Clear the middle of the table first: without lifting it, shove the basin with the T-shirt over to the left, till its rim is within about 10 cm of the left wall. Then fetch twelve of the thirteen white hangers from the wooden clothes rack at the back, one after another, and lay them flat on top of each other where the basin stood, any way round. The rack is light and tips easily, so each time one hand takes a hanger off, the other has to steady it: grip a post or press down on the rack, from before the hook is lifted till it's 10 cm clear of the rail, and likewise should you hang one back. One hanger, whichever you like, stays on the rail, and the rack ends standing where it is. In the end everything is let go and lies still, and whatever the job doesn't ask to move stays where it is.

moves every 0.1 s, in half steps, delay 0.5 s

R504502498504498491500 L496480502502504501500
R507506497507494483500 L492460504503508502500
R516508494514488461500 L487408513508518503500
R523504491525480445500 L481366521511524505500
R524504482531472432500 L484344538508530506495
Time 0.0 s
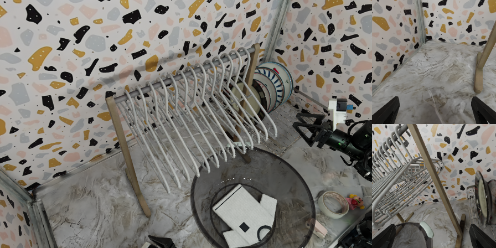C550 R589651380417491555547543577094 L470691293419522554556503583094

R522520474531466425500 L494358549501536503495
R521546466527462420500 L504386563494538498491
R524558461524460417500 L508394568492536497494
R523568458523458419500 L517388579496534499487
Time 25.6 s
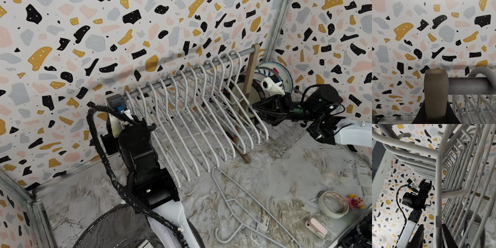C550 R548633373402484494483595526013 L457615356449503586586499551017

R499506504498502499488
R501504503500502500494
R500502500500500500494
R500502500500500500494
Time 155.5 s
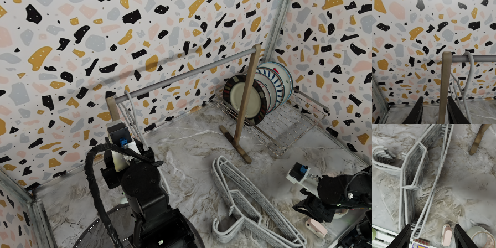C550 R584673323460587531559498581055 L464611333450503587587498550031

hold
hold
hold
hold
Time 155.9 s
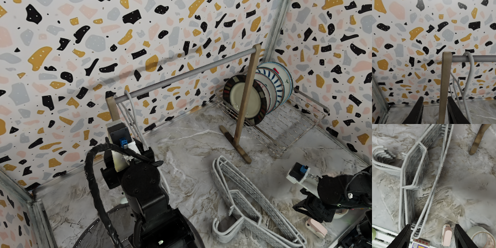C550 R584673323460587531559498581055 L464611333450503587587498550031

done
